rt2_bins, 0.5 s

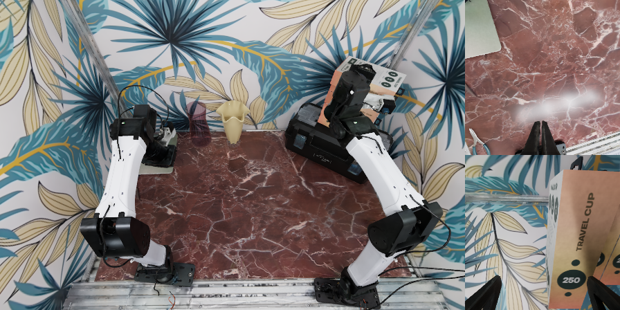R 500 -271 473, 83 -55 -1, -2 -1 -100, 89. L 288 310 259, 28 -16 -95, -10 -99 14, 1. Camera -135 55 883, 61 6 -79, 10 -100 0

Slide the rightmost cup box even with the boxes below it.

0 143 113 130 131 132 127 0 128 128 128 128 128 128 251
